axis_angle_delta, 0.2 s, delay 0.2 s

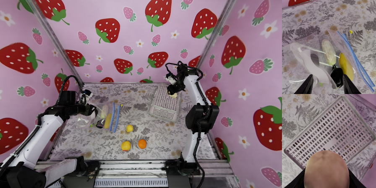R 461 -292 202, 32 13 -94, 48 -88 4, 62. L 326 277 202, 59 -21 -77, -35 -94 -1, 50. Camera -51 -55 796, 64 0 -77, -1 -100 0

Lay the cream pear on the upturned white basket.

right position: 3.3 -3.5 -2.1; rotation: 0.03 0.18 -0.98 10.2; gripper: 5.6
left gripper: 5.0
